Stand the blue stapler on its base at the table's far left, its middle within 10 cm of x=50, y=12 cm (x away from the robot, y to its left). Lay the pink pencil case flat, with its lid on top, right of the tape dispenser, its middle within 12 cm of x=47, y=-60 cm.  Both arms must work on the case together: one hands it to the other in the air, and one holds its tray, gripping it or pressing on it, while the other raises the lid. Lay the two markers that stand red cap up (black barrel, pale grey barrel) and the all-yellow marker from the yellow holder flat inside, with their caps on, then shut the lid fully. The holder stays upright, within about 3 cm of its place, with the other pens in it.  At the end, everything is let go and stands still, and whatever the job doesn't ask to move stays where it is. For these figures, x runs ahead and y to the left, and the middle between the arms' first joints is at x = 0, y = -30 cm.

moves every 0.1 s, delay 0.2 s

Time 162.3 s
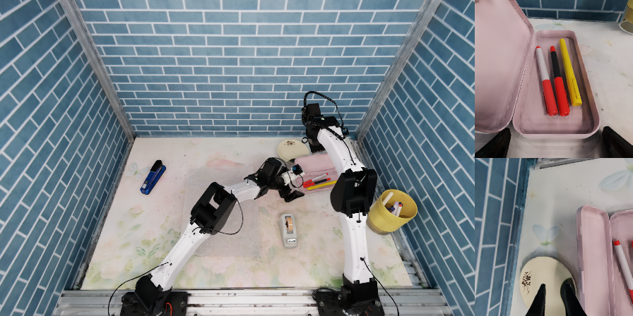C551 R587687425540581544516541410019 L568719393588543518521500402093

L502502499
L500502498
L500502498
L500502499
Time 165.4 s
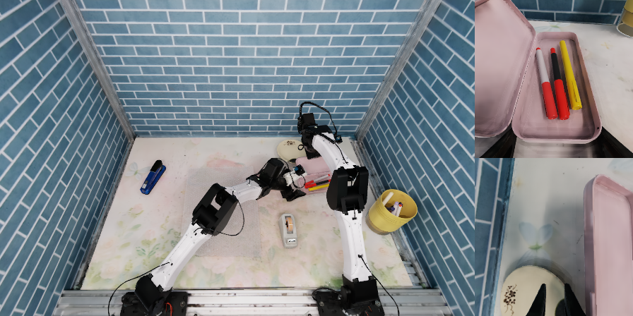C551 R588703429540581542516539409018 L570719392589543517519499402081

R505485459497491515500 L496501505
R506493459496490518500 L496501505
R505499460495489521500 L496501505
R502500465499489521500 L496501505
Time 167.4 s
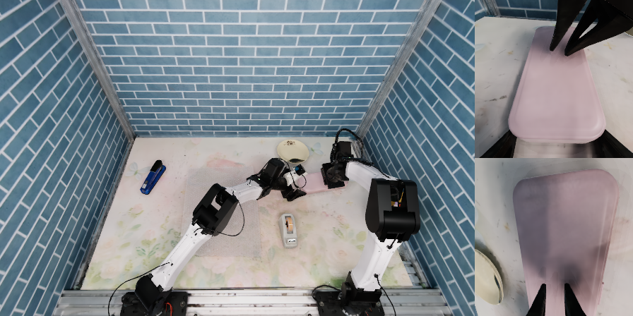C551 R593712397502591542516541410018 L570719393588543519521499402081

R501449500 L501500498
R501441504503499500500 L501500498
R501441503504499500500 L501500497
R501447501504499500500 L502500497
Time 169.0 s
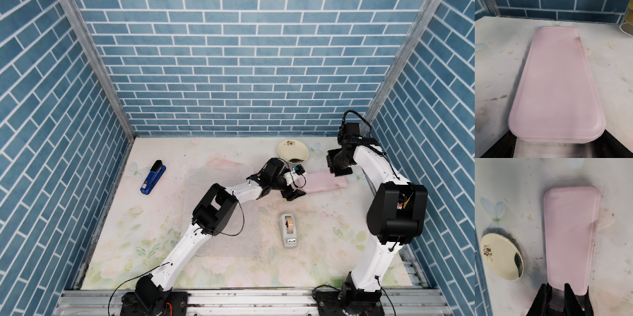C551 R593692396501593536516535408018 L570719393588544518521499402081

R501474503506500500500 L501501499
R500474503507500500500
R501473504507500500500
R501475505507500500500
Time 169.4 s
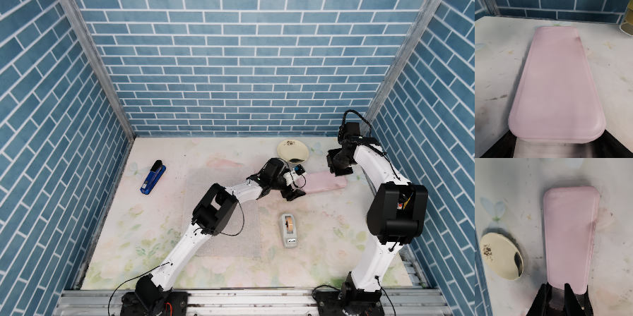C551 R593692396501593536516535408018 L570719393588544518521499402081

R500483504505500500500
R500495502
R499503500
R499505500
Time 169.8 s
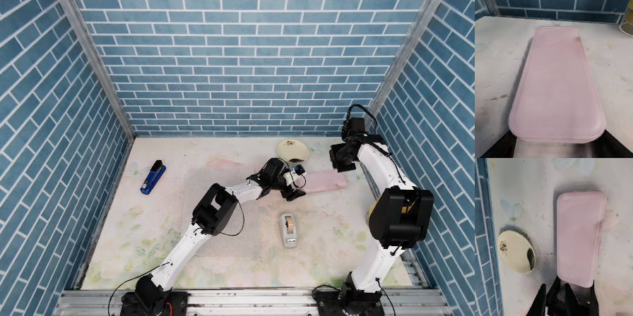C551 R594684397502591542516541410018 L569719393588544518521499402081

R499505500
R499505500
R499504500
R499504500
R499504500
R500504500
R500504500
R500504500
R500504500499500500540 L500501500500501500514
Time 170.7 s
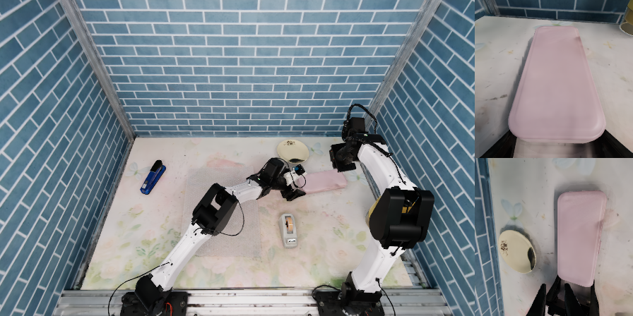C551 R594684397501591542516542411018 L569719393588544518521499402081

R500504500499500500540 L500501500500501500513
R500503500499500500540 L500501500500500500509
R500502500499500500537
R500501500500500500528
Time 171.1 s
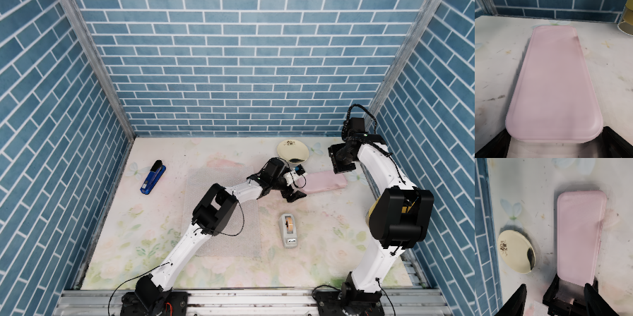C551 R594685397501591542516541410061 L570719392588544517520499402093

R500500500500500500510
hold
hold
hold
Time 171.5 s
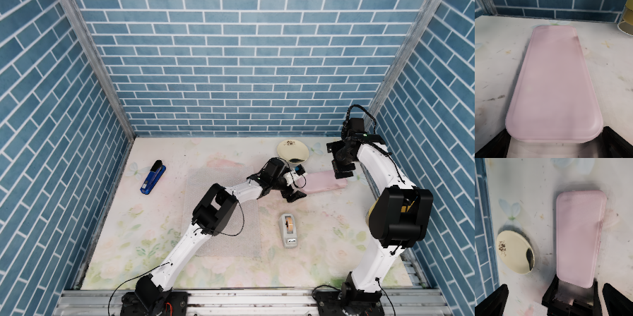C551 R594685397501591541516541410093 L570719392588544517520499402093

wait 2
L490493498
L480486496
L478472496
L480457499
L487447501
L492440501
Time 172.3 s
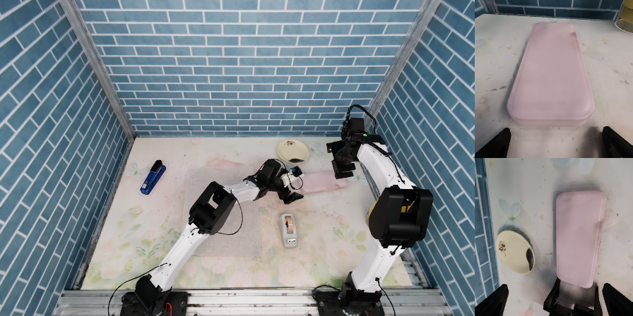C551 R594685397501591541516541410093 L565719391587545518521498402093

L496434502504502496500
L501434503507502494500
L503430505509502492500
L504427506510502491500
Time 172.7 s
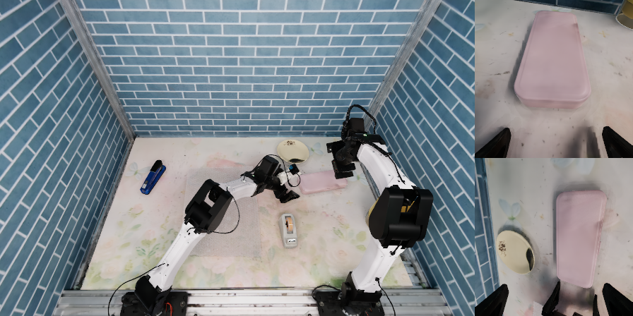C551 R594685397501591541516541410093 L561717390584552515523492403093

L505429507511502491500
L506428507511502490500
L506428508512502490500
L506427508512502490500
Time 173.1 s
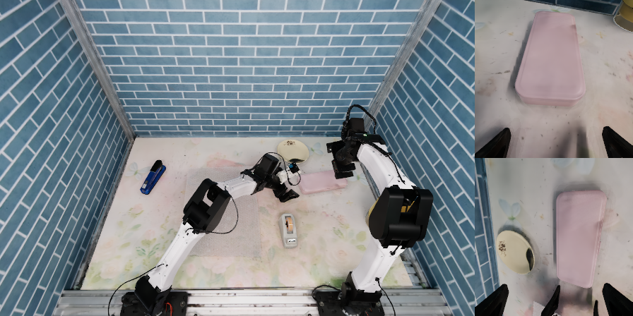C551 R594685397501591541516541410093 L560715389583554514523491403093

L506428509512502489500
L507429509512502489500
L507428510513502489500
L507429509512503489500
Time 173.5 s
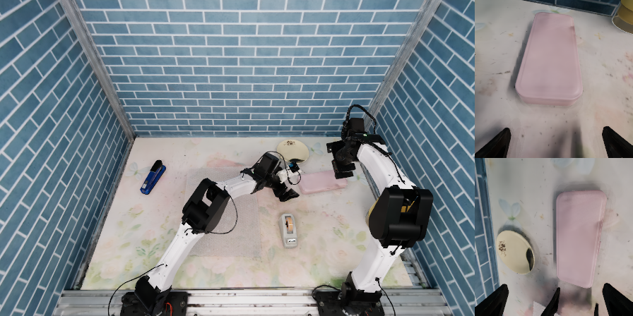C551 R594685397501591541516541410093 L560714389583555514523490403093

L508429509513503489500
L508428509513503489500
L509428509513503488500
L509428509513503488500
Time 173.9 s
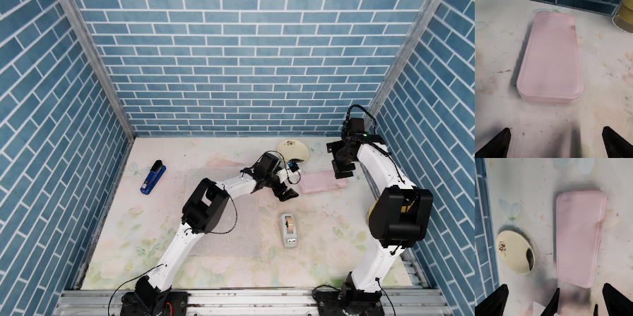C551 R594685397501591541516541410093 L559714389582555514523489403093

L509428510514503488500
L508429508513503489500
L506441506511502491500
L504463502507502494500
